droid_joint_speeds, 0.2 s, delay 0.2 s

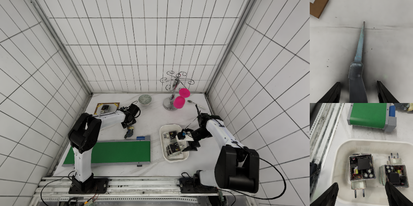R joints -7 84 55 -76 -38 -112, 196 -226 126, -12 64 -76, 98 17 -1, 78. L joints -30 121 79 -36 -22 -57, 405 147 14, 36 21 -91, 50 -87 0, 53. Camera -54 -65 800, 65 0 -76, 0 -100 0

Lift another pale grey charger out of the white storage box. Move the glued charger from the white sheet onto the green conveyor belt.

[0.00, 0.00, 0.00, 0.00, 0.00, 0.00, 0.17, 0.38, -0.22, 0.06, 0.00, 0.23, 0.77, 0.37]
